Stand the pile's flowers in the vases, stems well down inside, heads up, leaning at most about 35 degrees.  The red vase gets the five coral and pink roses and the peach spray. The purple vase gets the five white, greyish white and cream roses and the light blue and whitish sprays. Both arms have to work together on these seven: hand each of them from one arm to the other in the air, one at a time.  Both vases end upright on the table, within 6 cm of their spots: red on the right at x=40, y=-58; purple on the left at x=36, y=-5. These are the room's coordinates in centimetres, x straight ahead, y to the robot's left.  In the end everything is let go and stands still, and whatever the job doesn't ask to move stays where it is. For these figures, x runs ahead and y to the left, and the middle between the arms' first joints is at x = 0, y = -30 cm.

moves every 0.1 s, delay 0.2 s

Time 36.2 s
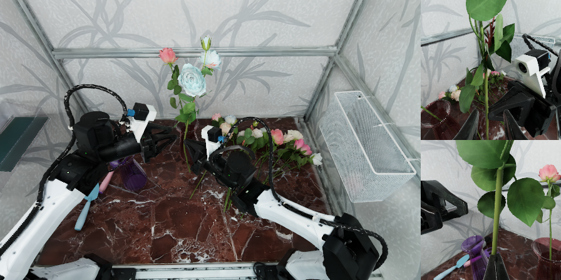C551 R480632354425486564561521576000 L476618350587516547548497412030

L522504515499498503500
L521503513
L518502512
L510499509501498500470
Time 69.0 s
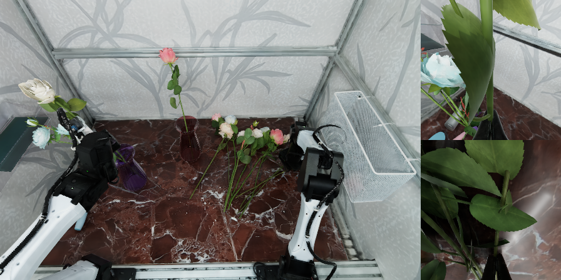C551 R585719379502600501545500411004 L408633364450515586582476552003

R497508494498500502497 L499515501
R497508494 L500511502
R497508494497500502497 L500510502
R497508494497500502497 L500510502
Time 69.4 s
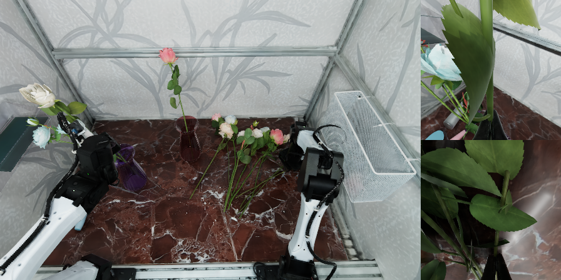C551 R585719379501600501545500411004 L407635364451515586582475551003

R497508494497500502497 L501510501
R497507494497500502497 L501507501
R497507494497500502497 L500504500
R497507494497500502497 L500502500
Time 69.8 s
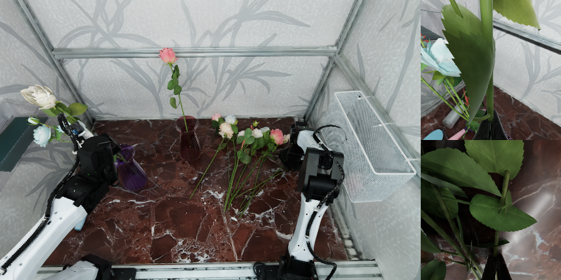C551 R585719379501600501545500411004 L407637364451516586582474551003

R497507495497500501497 L500502500
R497508495497500501497
R497508495
R497507495
R497507495
R497507495
R497508495
R497507495
R497507495
R495498492 L497513499499500498498
R492489490 L495525498500500495498
R485483478499502500497 L494529497501500494498
